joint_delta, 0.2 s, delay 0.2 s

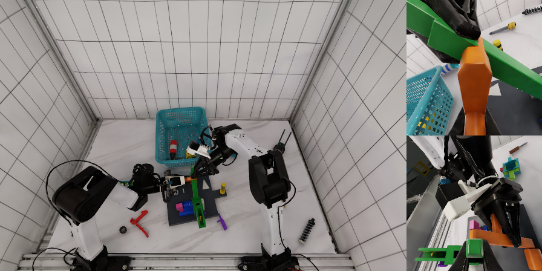R joints 22 120 98 -79 -64 -70, 288 -26 167, -43 80 -43, 84 18 -51, 14. L joints -30 108 32 58 40 40, 305 5 92, 32 -92 -23, -87 -18 -46, 16. Camera -123 -60 886, 65 0 -76, 0 -100 0

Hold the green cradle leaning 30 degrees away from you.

R502499500500500501486 L497510503522503496484
